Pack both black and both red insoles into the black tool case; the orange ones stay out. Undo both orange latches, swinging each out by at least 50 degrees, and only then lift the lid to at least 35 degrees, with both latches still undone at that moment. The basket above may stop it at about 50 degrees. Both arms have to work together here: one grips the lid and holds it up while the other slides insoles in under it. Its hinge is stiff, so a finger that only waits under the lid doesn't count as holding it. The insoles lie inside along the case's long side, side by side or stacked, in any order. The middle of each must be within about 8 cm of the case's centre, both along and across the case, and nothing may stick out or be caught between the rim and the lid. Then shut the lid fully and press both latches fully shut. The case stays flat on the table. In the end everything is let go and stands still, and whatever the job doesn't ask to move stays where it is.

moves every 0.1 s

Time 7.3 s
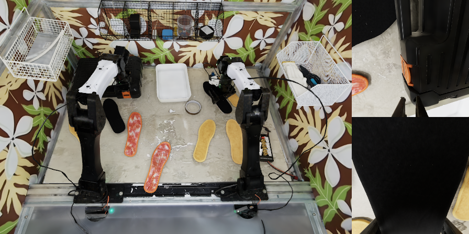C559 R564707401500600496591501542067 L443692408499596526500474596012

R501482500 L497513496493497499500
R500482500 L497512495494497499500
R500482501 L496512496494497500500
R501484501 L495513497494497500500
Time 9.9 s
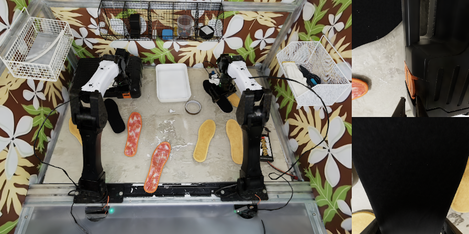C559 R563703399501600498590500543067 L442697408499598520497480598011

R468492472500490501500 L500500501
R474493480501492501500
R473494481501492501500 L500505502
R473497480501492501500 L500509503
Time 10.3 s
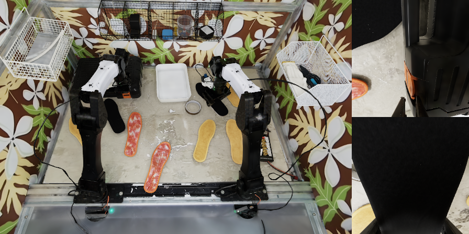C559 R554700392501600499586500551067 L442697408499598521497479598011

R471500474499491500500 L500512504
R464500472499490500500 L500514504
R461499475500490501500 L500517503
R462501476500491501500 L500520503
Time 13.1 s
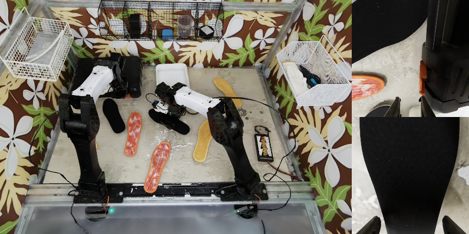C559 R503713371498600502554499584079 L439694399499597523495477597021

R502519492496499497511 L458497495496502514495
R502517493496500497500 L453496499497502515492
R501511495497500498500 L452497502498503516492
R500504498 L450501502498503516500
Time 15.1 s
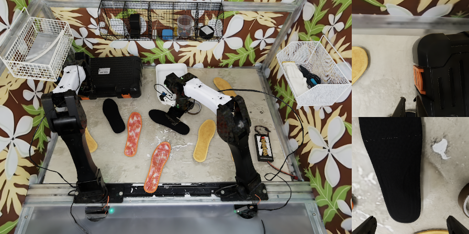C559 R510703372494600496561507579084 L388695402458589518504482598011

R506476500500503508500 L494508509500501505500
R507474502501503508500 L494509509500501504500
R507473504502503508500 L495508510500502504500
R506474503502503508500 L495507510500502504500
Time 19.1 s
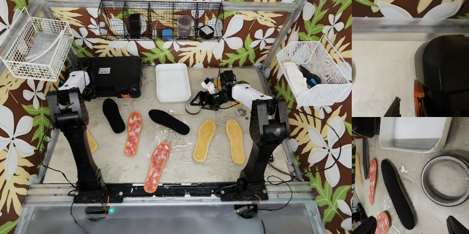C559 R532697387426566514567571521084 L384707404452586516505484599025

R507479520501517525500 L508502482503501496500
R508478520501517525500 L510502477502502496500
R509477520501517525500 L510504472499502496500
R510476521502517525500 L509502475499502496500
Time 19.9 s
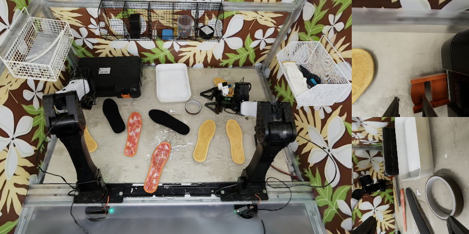C559 R541694396416534543534594493084 L386709395454587516506485599027

R513475522504516523500 L516445504503501498500
R510481517504512518500 L514451503504501498500
R509486514502511516500 L527462501503500494485
R510486513502511515500 L538476499502499489485
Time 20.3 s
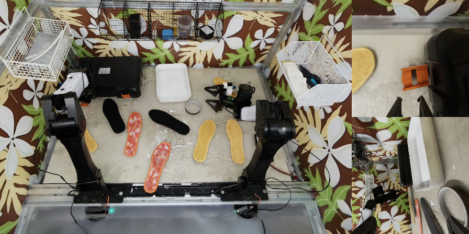C559 R544691400417520553516598489084 L390699397455587518507483598017

R512488513502512514500 L543482500501499486492
R512491512502511512500 L548485502502499484488
R510493510502510510500 L549488502501498484488
R509492509502509509500 L551491502500497484500
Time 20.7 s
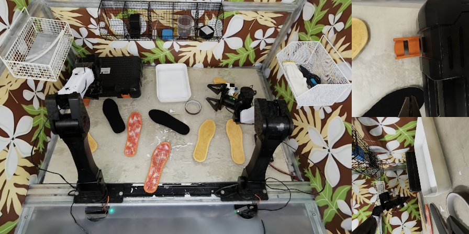C559 R546689402420511559504599487084 L403694400466591521506480598000

R507493506502508506500 L539494500500497487500
R506496505502506504500 L540499499498497487500
R505497503502505502500 L541501498497497485500
R504499503502504502500 L548499502498497484500
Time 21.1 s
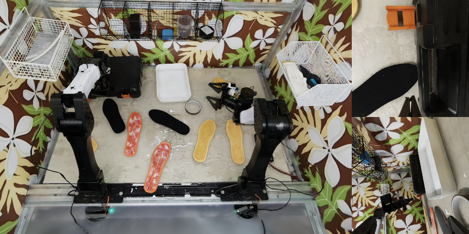C559 R546688403422508561500599487084 L415693402475595521503479598000

R504500502502504501500 L540498501499498486500
R504501502502503501500 L542498500498498487500
R503501501502503500500 L542498499498498487500
R502500501 L545497501498497488500
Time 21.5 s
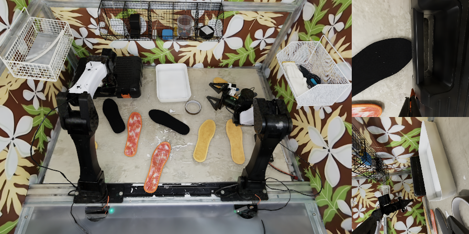C559 R547688404423507563499599488084 L426692404485596522501478597000

L536498499498498490500
L532499500498498490500
L527500500497497490500
L526500501497497490500
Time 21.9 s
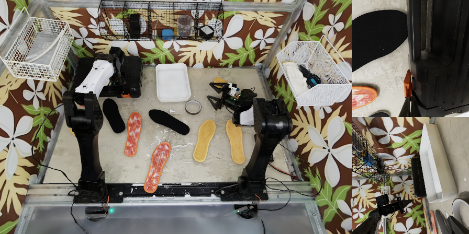C559 R547688404424507564499599489084 L436692406492597523500477597000

L523500500498497491500
L520501497498498492500
L516503498498499494500
L511505501498499495500
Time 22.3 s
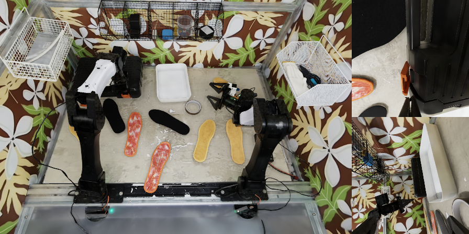C559 R547688404424507564499599489084 L440693406496597522498478597000

L508506503498499496500
L508506504498499497500
L507505504499498497500
L507504504499498497500
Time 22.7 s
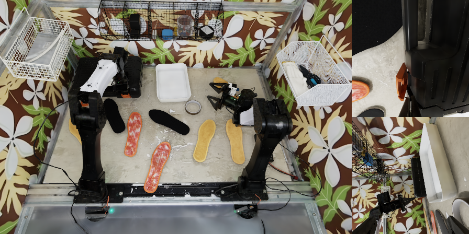C559 R547688404424507564499599489084 L440695408496598521498479598000

L507502501499499497500
L506500501499499497500
L506499499499499497500
L506498499499499497500
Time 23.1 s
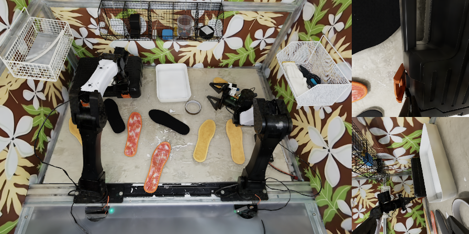C559 R547688404424507564499599489084 L440696409496598521498479598000

L506499498499499497500
L506499498499499497500
L505500497
L504499498
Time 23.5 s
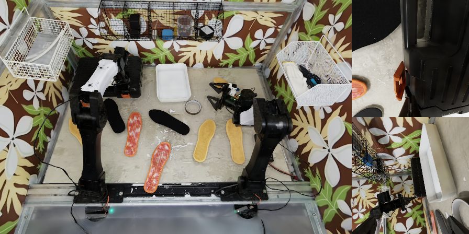C559 R547688404424507564499599489084 L441696409498598521497479598000

L503500498
hold
hold
hold
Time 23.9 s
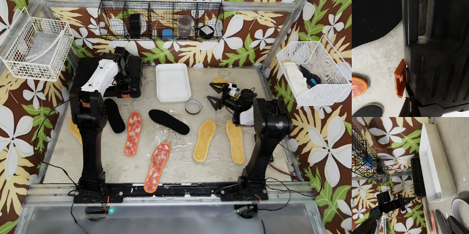C559 R547688404424507564499599489084 L442695409499598521496479598000

hold
L499508499
L499515498
L499521498
L499521498
L500516496503500500500
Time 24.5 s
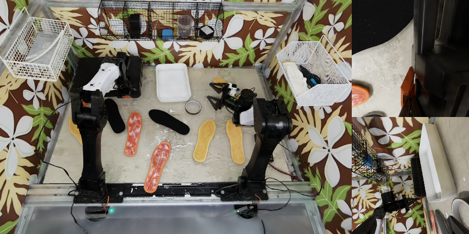C559 R547688404424507564499599489084 L442703407499599517496483598000

L500512491504500500500
L501506483504500500500
L501496481506500500500
L501490481506500500500
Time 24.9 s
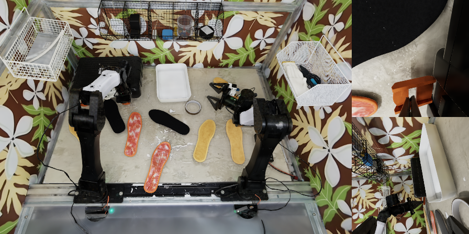C559 R547688404424507564500599489084 L442709400499599517496483598000

L501493483504500500500
L500484489503500500514
L499475494503499500514
L495463497502500501524
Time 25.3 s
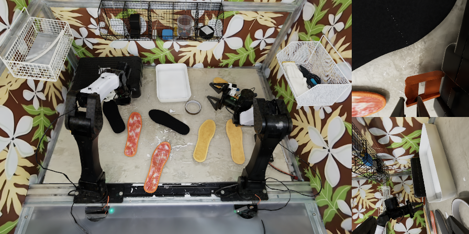C559 R547688404424507564500599489084 L442707397499598518496482598017

L492451498502500501514
L479451505503500500513
L465460506502500500507
L459472503
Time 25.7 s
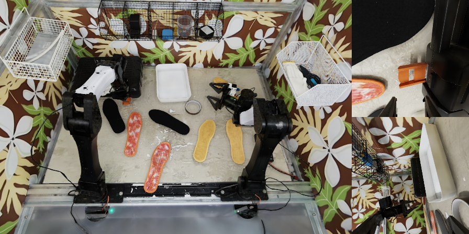C559 R547688404424507564500599489084 L438697400499598519495481598033

L453481505499501501500
L455487508498502501500
L463493510498504500500
L464500512497504500500
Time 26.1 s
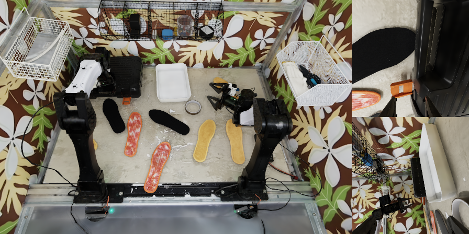C559 R547688404424507564500599489084 L425692404499598520493480598034

L465502512496504500500
L470505513497504500500
L474507511498503501500
L483513504497503500500
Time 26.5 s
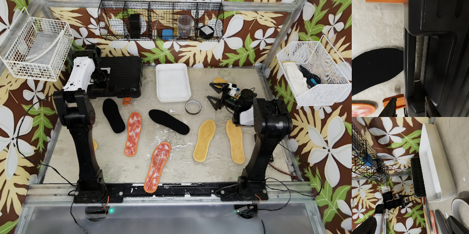C559 R547688404424507564500599489084 L416694409499598517494482598034

L490517503498503500500
L493512502
L494511502
L494513502
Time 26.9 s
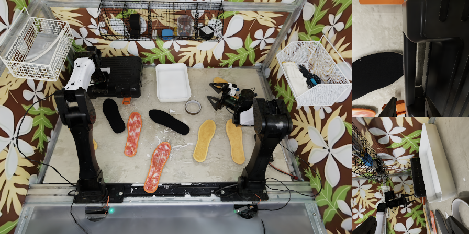C559 R547688404424507564500599489084 L416698409500599516495484599034

L494516501
L493512502
L493510503
L493509504
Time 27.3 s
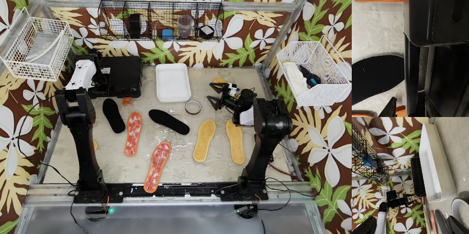C559 R547688404424507564500599489084 L416701409500599515496485599034

L493511503
L493512502
L493512502
L493509502
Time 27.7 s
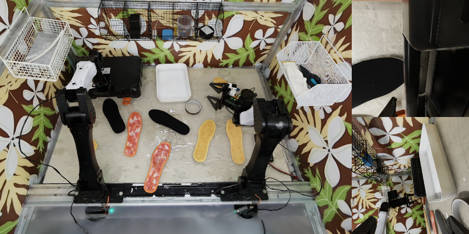C559 R547688404424507564500599489084 L416703409500599516496484599034

L493506502
L494506501
L493505501
L493506500
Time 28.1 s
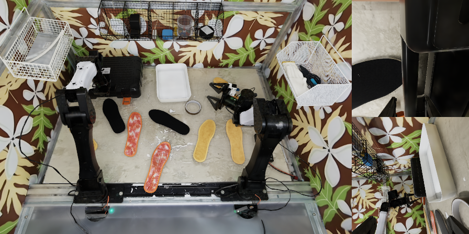C559 R547688404424507564500599489084 L415703410500599516496484599034

L494504500
L496503500
hold
hold
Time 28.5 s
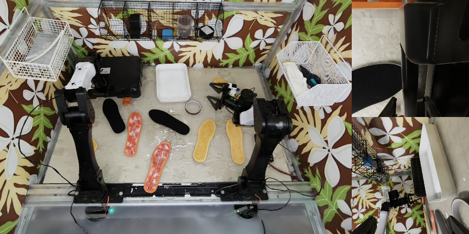C559 R547688404424507564500599489084 L414704410500599516496484599034

hold
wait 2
L501501500500500500495
L501502501500500500495
L501501501500500500491
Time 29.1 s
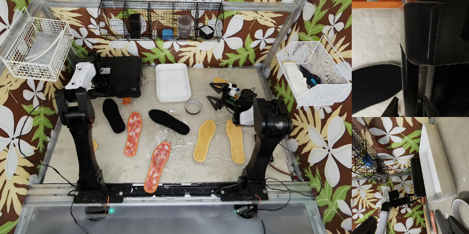C559 R547688404424507564500599489084 L414705410500599516497484599028

L501501501500500500491
L500499501500500500491
L501498501500500500491
L501498501500500500491
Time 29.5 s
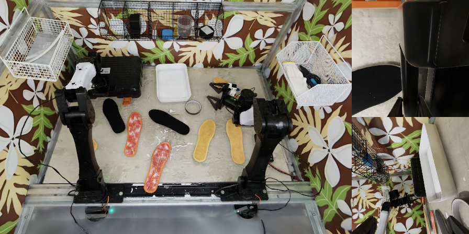C559 R547688404424507564500599489084 L414705410500599516497484599018

L501498500500500500492
L500498500500500500495
L500498500500500500495
L500495500500500500505
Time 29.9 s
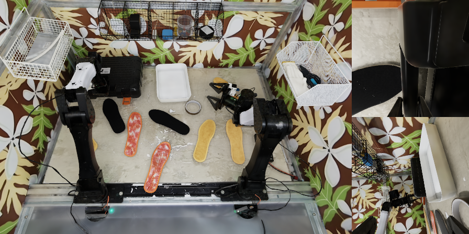C559 R547688404424507564500599489084 L414705410500599516497484599018

L500493500
L500486500
L500480500
L499471501502500501500
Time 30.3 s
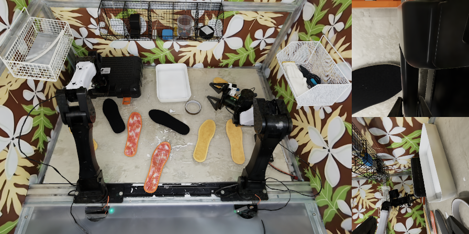C559 R547688404424507564500599489084 L414705410500599514497486599018

L499463501503500501500
L499455502505500501500
L498447504507500501500
L498445507509500501500
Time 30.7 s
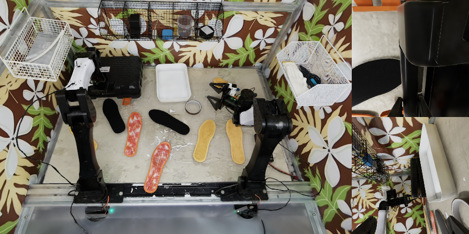C559 R547688404424507564500599489084 L414699410499599513497487599019

L498445510511500500500
L498449511512500500500
L498451512512500500500
L498459511511500500500
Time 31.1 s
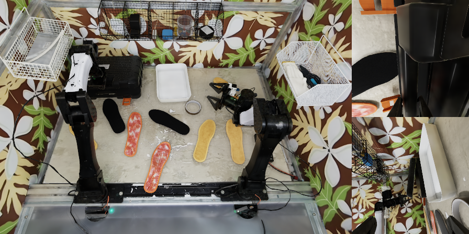C559 R547688404424507564500599489084 L413690411499599515497485599019

L498466509510500500500
L498472508510500500516
L498474508509500500516
L498475507509500500511
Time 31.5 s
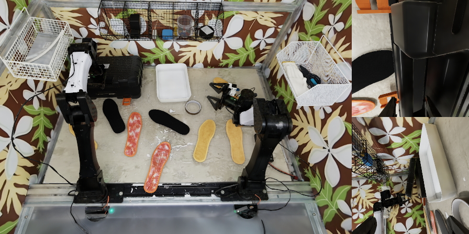C559 R547688404424507564500599489084 L414688412500598519497481598034

L497476506508500501500
L498483502506500501500
L498487500504500501500
L498492500
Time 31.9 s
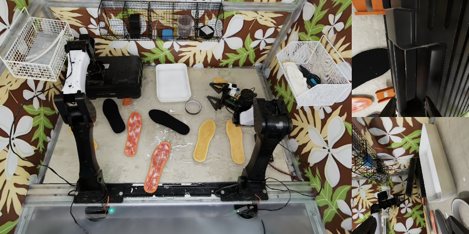C559 R547688404424507564500599489084 L413682413499597524497476597034

hold
L499505500
L500505500
L500505500
L500505500
L500505500
L500505500
L500504500
L500504500
L500504500
L502500495501500500500
L504496490504500500500
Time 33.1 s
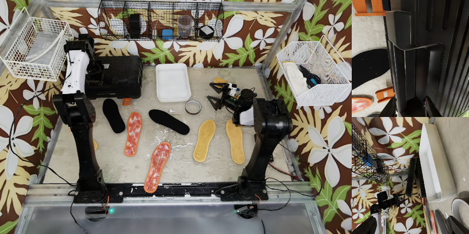C559 R547688404424507564500599489084 L413684412499597523497477597034

L511489478506501500500
L518471474512503501500
L515463485515502501500
L521469487513504501500
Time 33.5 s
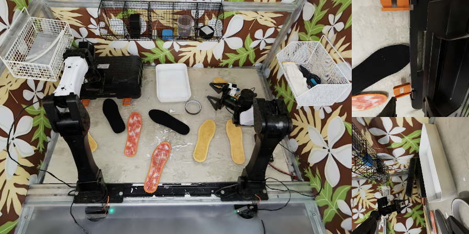C559 R547688404424507564500599489084 L416682402499597525499475597034

L526483485508504501500
L530495476502505500500
L535497475501506500514
L537495479502506501514
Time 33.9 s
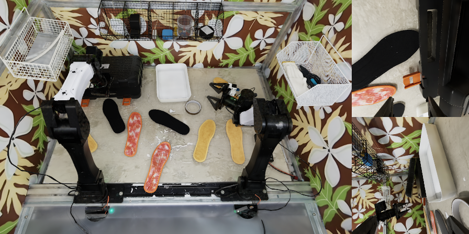C559 R547688404424507564500599489084 L425683394501597524507476597044

L536495481502505501507
L537498484500506501511
L538501486499506501511
L537503487498506501506
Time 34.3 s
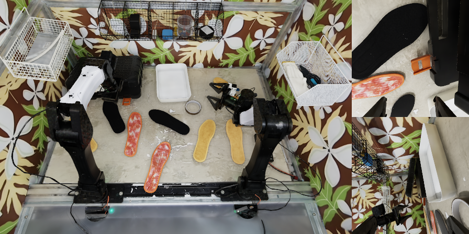C559 R547688404424507564500599489084 L438685390501598522516478596058

L539506486498506501511
L540508486497505501511
L540512485496505501506
L528509490497502501500
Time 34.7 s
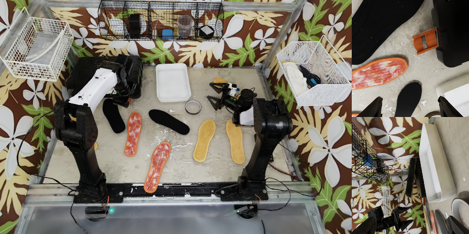C559 R547688404424507564500599489084 L451687386503598520526480595069

L528514489496502501512
L530518489495503502512
L537520487494504502506
L530516489495503501500
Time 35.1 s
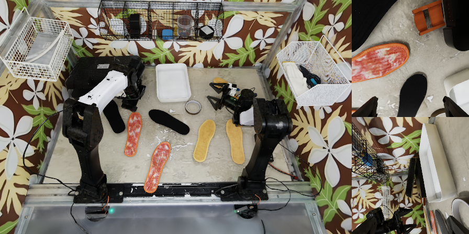C559 R547688404424507564500599489084 L461692383502599516532484593080

L531514489496503501508
L532511490496503501508
L538513490496504501505
L531510492496503501500
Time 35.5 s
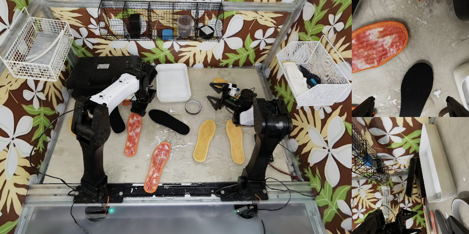C559 R547688404424507564500599489084 L471696381502599512538488592088

L531510489496503501500
L532510488495503501500
L538512486494504501500
L529510487495502501500
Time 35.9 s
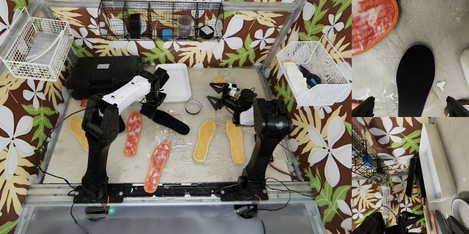C559 R547688404424507564500599489084 L482700379502600510544491589088

L530511484494503501500
L530511484494503501500
L533511486494503501500
L525510486494502501500
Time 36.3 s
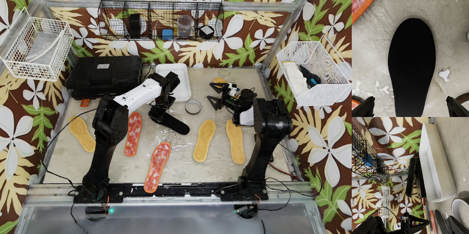C559 R547688404424507564500599489084 L491704377501600507549493587088

L521508485493502501500
L517506486494501501500
L517505488494501501500
L516506486494501501500
